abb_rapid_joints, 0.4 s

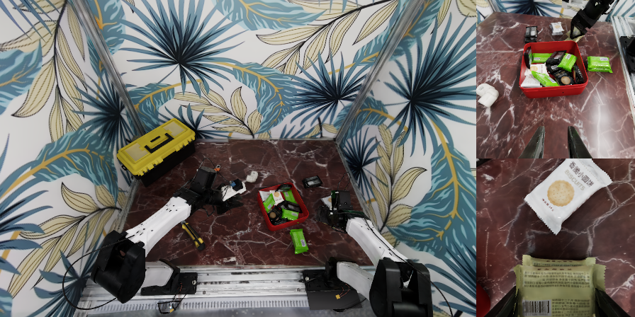R joints -7 62 28 -30 8 16, 231 -354 43, 38 -18 -91, -40 -91 2, 69. L joints -29 77 51 -21 41 35, 251 42 173, 12 -83 -55, -99 -16 2, 22. Camera -109 70 895, 62 -3 -78, -2 -100 2
T_ROB_R: MoveAbsJ [-7.1,62.4,28.0,-30.3,7.8,15.7], vmax, fine, tool0;
T_ROB_R: g_MoveTo 69.2;
T_ROB_L: MoveAbsJ [-28.7,77.0,51.2,-20.6,41.2,35.2], vmax, fine, tool0;
T_ROB_L: g_MoveTo 22.0;

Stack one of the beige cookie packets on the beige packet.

T_ROB_R: MoveAbsJ [-5.4,63.7,26.9,-28.8,10.4,16.1], vmax, fine, tool0;
T_ROB_R: g_MoveTo 67.5;
T_ROB_L: g_MoveTo 22.3;
